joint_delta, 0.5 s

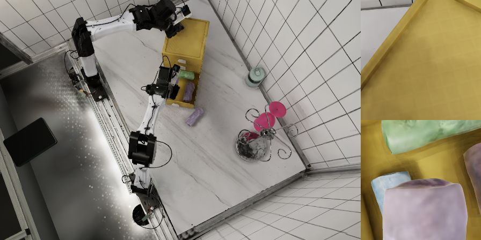R joints 49 118 98 -45 5 12, 332 67 114, 34 27 -90, 60 -80 -1, 30. L joints -5 101 93 -39 0 0, 486 265 236, 69 -6 -73, -8 -100 0, 0. Camera 163 -364 1391, 10 20 -97, 89 -45 0

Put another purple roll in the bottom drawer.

R418596506576410287484 L498505500485496501500
